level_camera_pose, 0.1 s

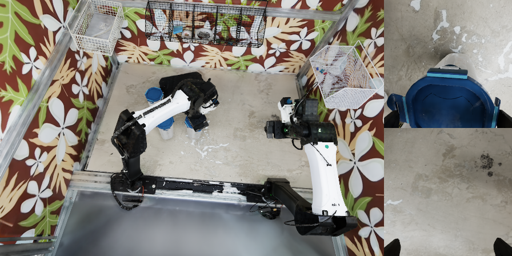R 355 706 374, -3 86 50, 100 0 7, 93. L 25 788 459, 6 98 19, 49 14 -86, 93. Camera 944, 1 88 47, 100 -2 0
R589676344497586550600500507093 L506697365506598519549514414093

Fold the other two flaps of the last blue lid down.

R589676344497586550600499507094 L506698365511599512547505412094
